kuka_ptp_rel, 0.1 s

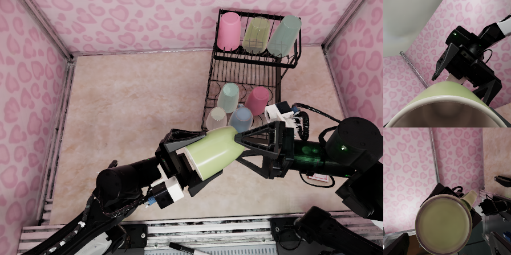R joints 37 51 64 -25 -39 87, 164 -51 404, 22 96 -17, -12 -15 -98, 90. L joints -45 56 31 54 33 26, 155 16 403, 13 -91 40, -69 -37 -62, 81. Camera 27 52 860, 38 -1 -93, -4 -100 -1

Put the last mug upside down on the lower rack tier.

R: PTP_REL {A1 0.62, A2 0.67, A3 -0.05, A4 0.61, A5 0.46, A6 0.10}
R: GRIP(90.4)
L: GRIP(40.0)
